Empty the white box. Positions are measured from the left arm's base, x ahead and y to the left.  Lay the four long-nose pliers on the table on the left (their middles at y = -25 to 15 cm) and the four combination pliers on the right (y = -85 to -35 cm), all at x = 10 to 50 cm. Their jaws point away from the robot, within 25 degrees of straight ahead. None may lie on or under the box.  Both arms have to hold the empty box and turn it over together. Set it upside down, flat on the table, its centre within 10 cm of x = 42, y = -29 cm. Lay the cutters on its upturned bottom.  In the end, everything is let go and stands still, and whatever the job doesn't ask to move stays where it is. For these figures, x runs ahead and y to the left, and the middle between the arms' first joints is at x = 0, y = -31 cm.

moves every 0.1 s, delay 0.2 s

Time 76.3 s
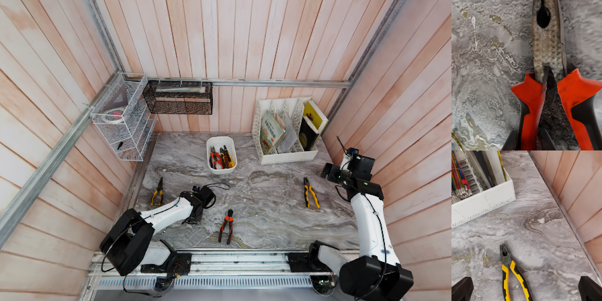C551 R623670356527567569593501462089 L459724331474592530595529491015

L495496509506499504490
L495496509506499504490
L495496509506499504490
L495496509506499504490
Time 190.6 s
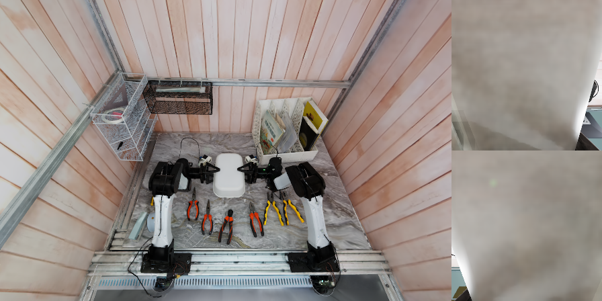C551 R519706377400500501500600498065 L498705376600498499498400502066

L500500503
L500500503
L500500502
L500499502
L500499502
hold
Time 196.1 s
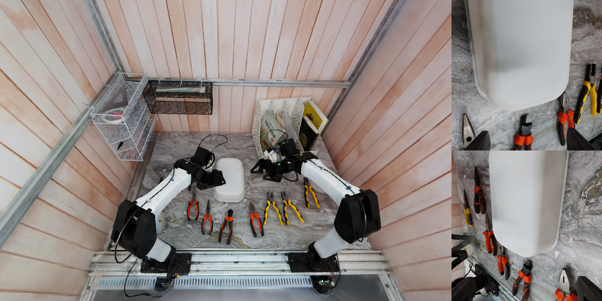C551 R547684361442578523580560502085 L498694346544587521590457491065

R593486478515507459500 L507521441507503528505
R583491480512506463500 L503514455509500524505
R574495482509506466500 L500509465509498520500
R556500486505504473500 L496507477508496515500
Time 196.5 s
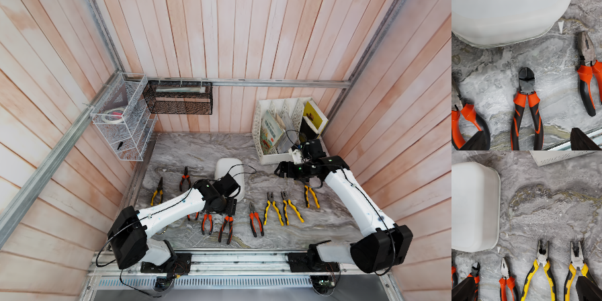C551 R573674355476586545597526502085 L506701322523595520595483474070

R542502490503503479500 L496502484507495510500
R526505494500502487500 L498498491506495506500
R515507497499501492500 L499496494505496504500
R508507498498501496500 L498495500504496503500
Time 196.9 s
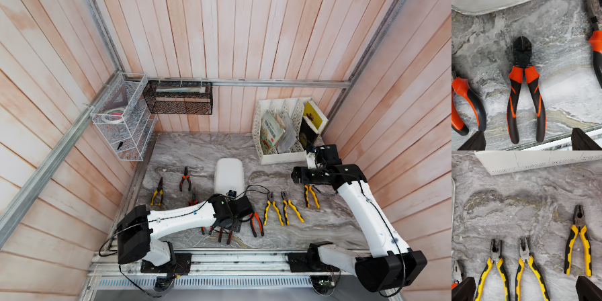C551 R587671351496586552600504500085 L506704313511596525596497472071

R506508498498501497500 L498493503504496501500
R505507499498501498500 L498492505504497500500
R504507499 L498493505503498500500
R503505499 L499493504503498500500
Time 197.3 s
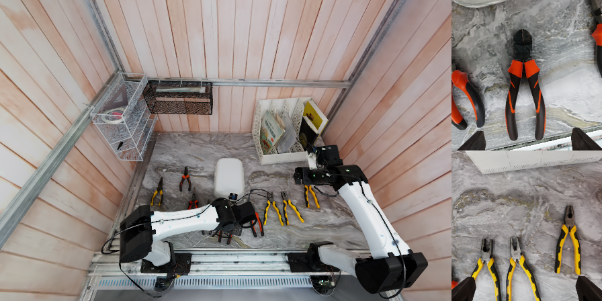C551 R588672351498586551600501501085 L506705312508596526596499474071

R502504500 L499493504503498500500
R501502500 L499493504
L499495503
L499497501
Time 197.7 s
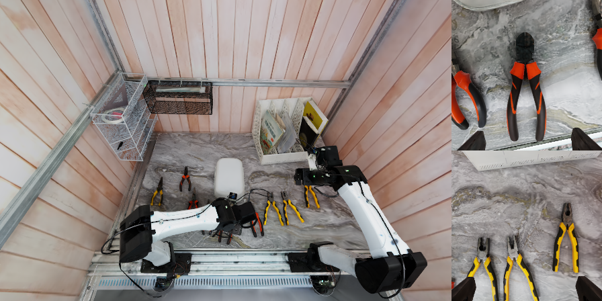C551 R589673350500587550600500500085 L506704313507596528597500475071

L500498500
hold
hold
hold
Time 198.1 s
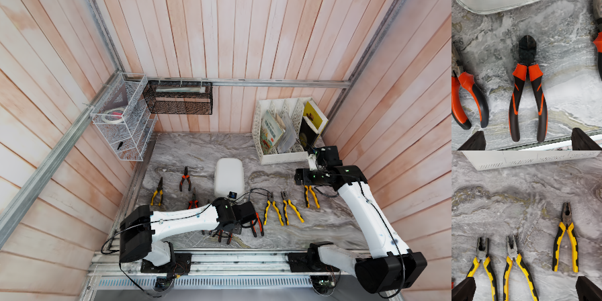C551 R589673350500587550600500500085 L506704313507595529597501475071

hold
L501501501
L500504502
L501510503
L500515504
L499523505
L498529506
L498535509499501501494
L500540510499502501494
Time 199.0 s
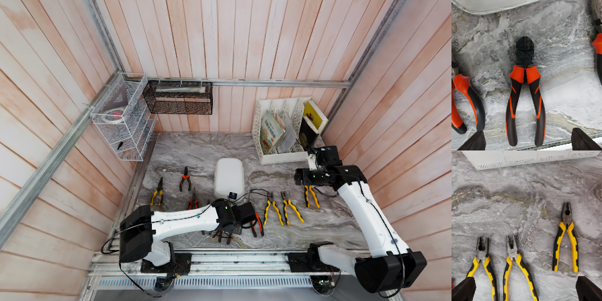C551 R589673350500587550600500500085 L506706314508595530597499476071

L500541508499502501494
L502538506
L503533504
L502529503
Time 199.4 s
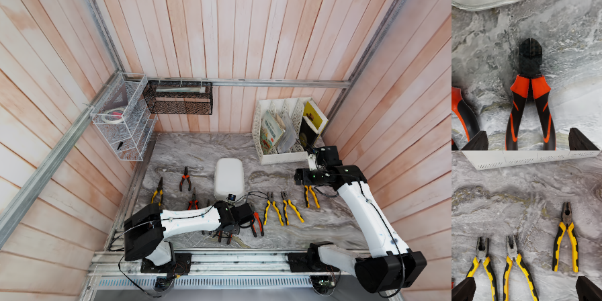C551 R589673350500587550600500500085 L505716316507595530597501476066

L500525502
L499522501
L498518500
L497515500
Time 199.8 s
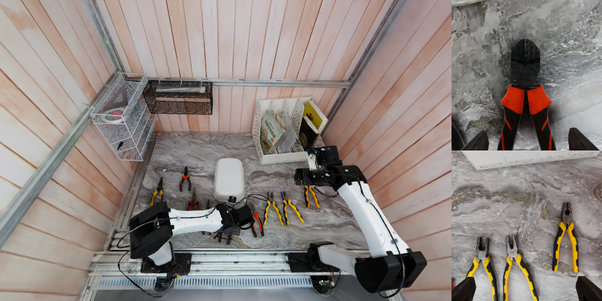C551 R589673350500587550600500500085 L507721317508595531597499475066

L495513499497501502500
L494513499497501502500
L493513498497501503500
L494513498497501503500
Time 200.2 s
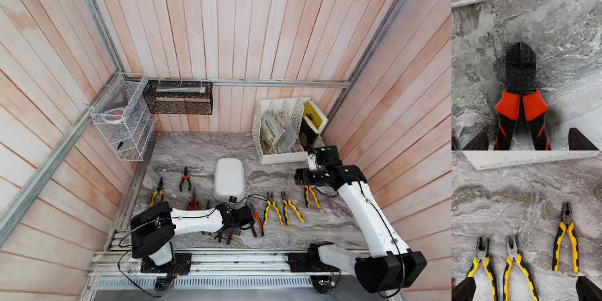C551 R589673350500587550600500500085 L508722317509595531597498475066

L495511497497501502500
L497507498
L499503499
hold
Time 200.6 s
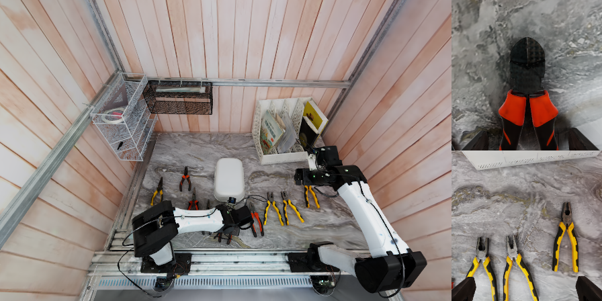C551 R589673350500587550600500500085 L506725317507595529597500475066

hold
hold
hold
hold
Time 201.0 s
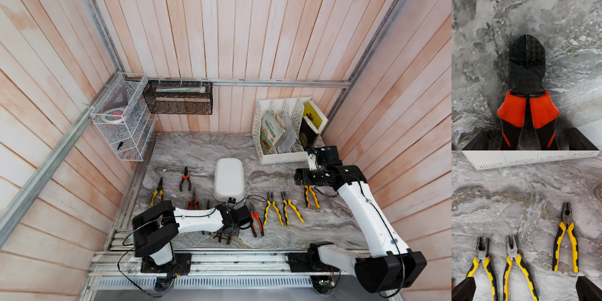C551 R589673350500587550600500500085 L506725317508596528597500474066

L499499500500500501460
L499499500500500501460
L499500500500500501460
L500499500500500500460
L500499500500500500460
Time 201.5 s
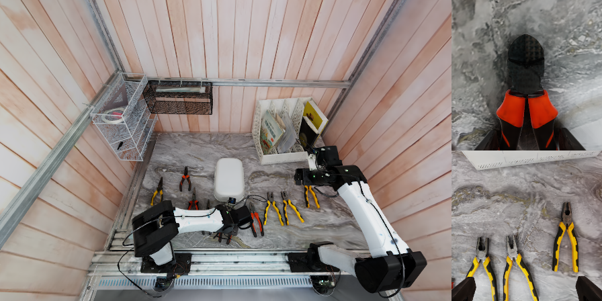C551 R589673350500587550600500500085 L506725317508596528597499474050

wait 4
L501484501501500499490
L502469501502500497490
L502451501502500497490
L505435503502500496490
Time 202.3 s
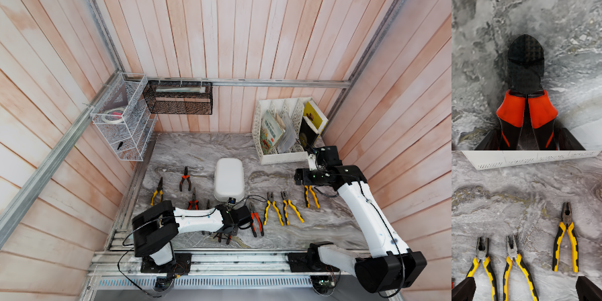C551 R589673350500587550600500500085 L505724316506596527597502474050

L506431505502500497490
L501435506501500500490
L496448523500497503490
L493457541500494503490
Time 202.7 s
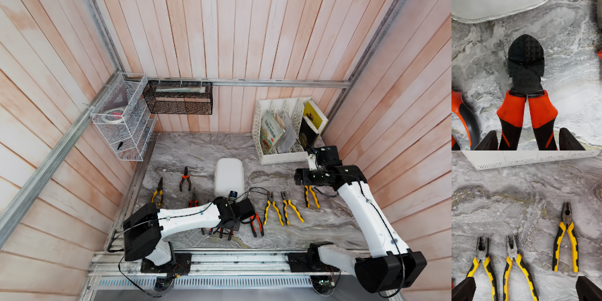C551 R589673350500587550600500500085 L508705318510595529597498474050

L495474562500492502490
L498489571500492502490
L502497575500493501490
L506496577502494499490
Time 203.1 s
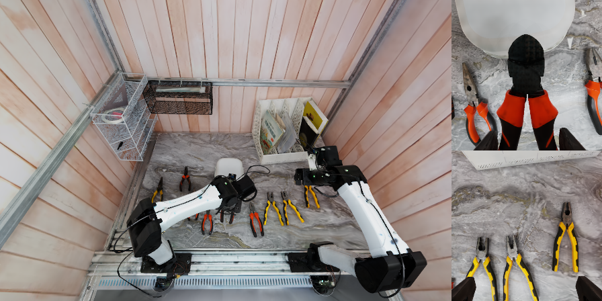C551 R589673350500587550600500500085 L506696336504596529599501486050

L509495574503494498490
L509495570504494497490
L508501556503496498490
L506508545502497498490
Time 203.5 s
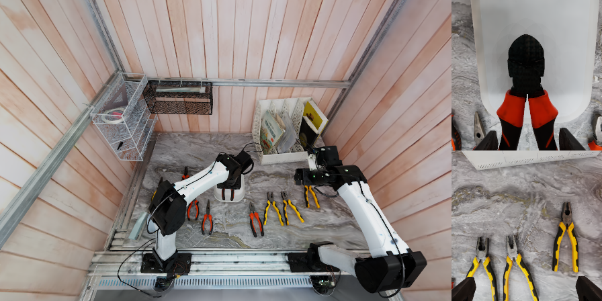C551 R589673350500587550600500500085 L507698361499596529600502497050

L506511532
L507511526502501498490
L508508522503501497490
L509504522505502496490
